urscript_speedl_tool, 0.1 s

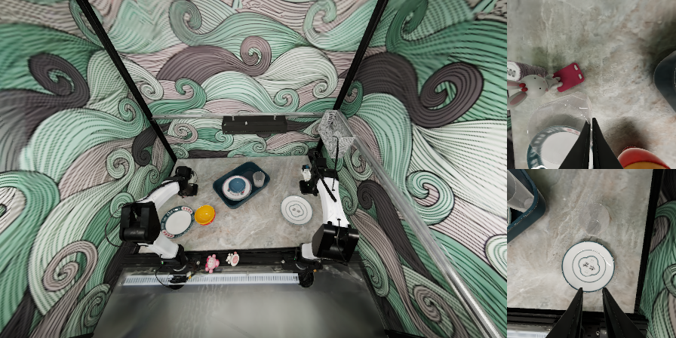R 270 687 436, -3 95 32, 100 0 10, 27. L -387 797 494, -11 93 35, 99 10 4, 5. Camera 894, -1 76 65, 100 1 0

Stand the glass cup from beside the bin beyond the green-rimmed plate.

speedl(in_tool([0.000, 0.000, 0.000, 0.00, 0.00, 0.00]), a=5) # right
rq_move(179) # right
speedl(in_tool([0.000, 0.000, 0.000, 0.00, 0.00, 0.00]), a=5) # left
rq_move(255) # left
